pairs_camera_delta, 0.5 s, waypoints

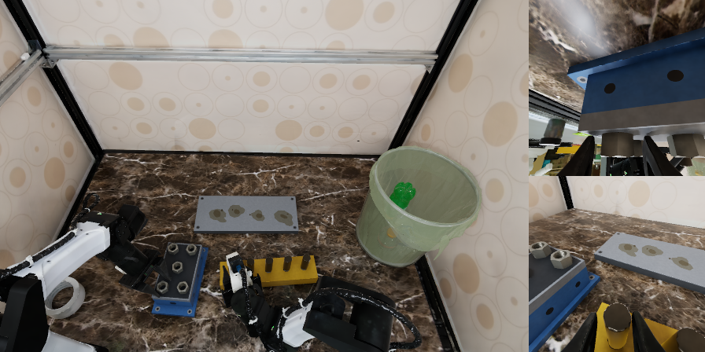R -89 249 830, -42 -50 75, 90 -31 30, 34. L -269 285 793, 46 72 52, 41 -69 59, 44. Camera 881, 3 -65 -76

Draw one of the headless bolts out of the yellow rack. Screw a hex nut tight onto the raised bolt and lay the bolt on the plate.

R: position x=+0 y=-6 z=-5 rotation rx=+1.0 ry=-1.1 rz=+1.7 grip=-20 | L: position x=+0 y=-5 z=-5 rotation rx=+0.1 ry=+0.0 rz=+0.0 grip=-24
